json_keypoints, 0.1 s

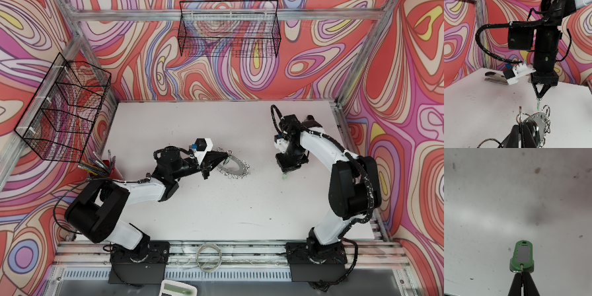R 282 -228 100, 0 3 -100, 31 -95 -3, 2. L 271 11 220, 34 -94 -1, -94 -34 2, 2. Camera -184 -1 937, 56 2 -83, 1 -100 -2
{"right": {"points": [282.4, -231.2, 219.9, 278.5, -217.9, 100.3, 285.3, -238.4, 99.7]}, "left": {"points": [230.6, 123.7, 221.3, 261.0, 7.2, 220.6, 281.3, 14.5, 220.1]}}

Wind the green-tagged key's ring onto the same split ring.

{"right": {"points": [299.7, -223.6, 190.5, 294.8, -215.5, 70.5, 301.6, -234.3, 70.6]}, "left": {"points": [231.0, 124.8, 221.0, 261.9, 8.4, 220.0, 280.7, 15.1, 219.8]}}
